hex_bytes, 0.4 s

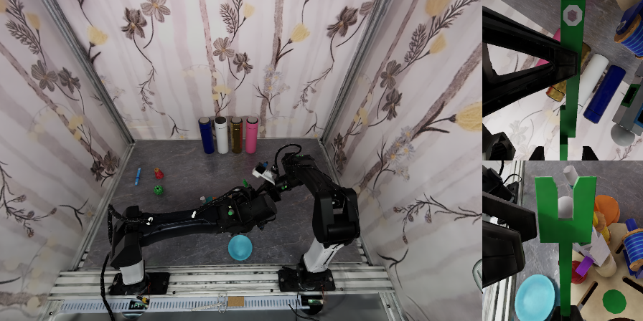R 62 703 406, -85 50 -17, 8 44 89, 5. L 23 649 403, 7 44 90, -84 52 -18, 27. Camera 877, 0 77 64, 100 0 0

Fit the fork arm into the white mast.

800800800800800800FFF7FB7FB899800800800B98
